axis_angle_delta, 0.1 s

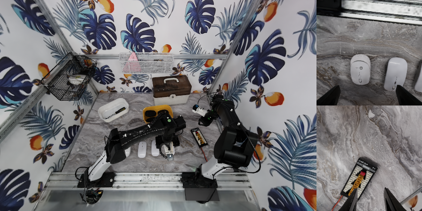R 330 -364 134, 17 18 -97, 71 -70 -1, 40. L 166 -117 119, -16 -7 -98, -10 99 -5, 87. Camera -56 -62 796, 63 0 -78, 0 -100 0

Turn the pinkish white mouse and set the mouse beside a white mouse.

done
